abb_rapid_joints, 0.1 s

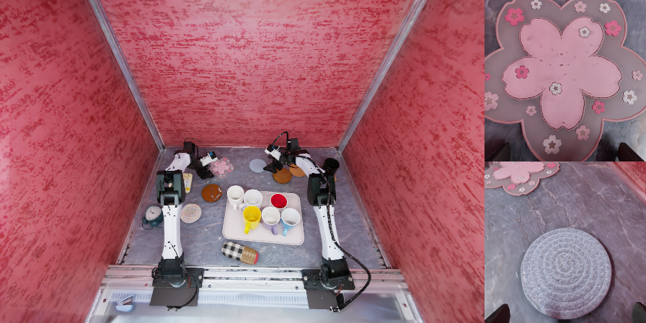R joints 8 151 130 -35 -46 -46, 583 -100 50, 28 76 -58, 94 -35 -2, 95. L joints 3 144 119 -48 31 59, 546 244 16, 27 -50 -82, -87 -48 1, 85. Camera -149 37 928, 64 1 -76, 1 -100 0
T_ROB_R: MoveAbsJ [8.0,151.5,129.8,-34.8,-46.1,-45.9], vmax, fine, tool0;
T_ROB_R: g_MoveTo 94.7;
T_ROB_L: MoveAbsJ [3.1,143.9,119.2,-48.3,30.8,58.8], vmax, fine, tool0;
T_ROB_L: g_MoveTo 85.5;

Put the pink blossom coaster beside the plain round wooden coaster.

T_ROB_R: g_MoveTo 95.4;
T_ROB_L: MoveAbsJ [2.9,144.8,118.9,-47.4,30.6,58.4], vmax, fine, tool0;
T_ROB_L: g_MoveTo 84.5;
